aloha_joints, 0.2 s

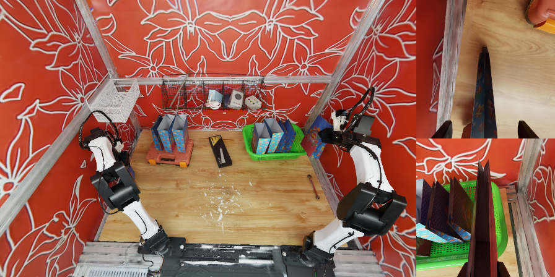R joints -21 95 90 -36 -22 -8, 455 -417 275, 80 8 -60, -1 -99 -14, 25. L joints 39 107 100 -74 3 27, 298 546 160, 15 5 -99, 23 -97 -1, 58. Camera -151 72 881, 67 6 -74, 7 -100 -2
[0.686, 1.871, 1.739, -1.288, 0.046, 0.474, 0.61, -0.371, 1.657, 1.579, -0.634, -0.380, -0.145, 0.26]

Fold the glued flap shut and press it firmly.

[0.690, 1.898, 1.758, -1.318, 0.037, 0.468, 0.61, -0.331, 1.764, 1.608, -0.357, -0.387, -0.153, 0.22]
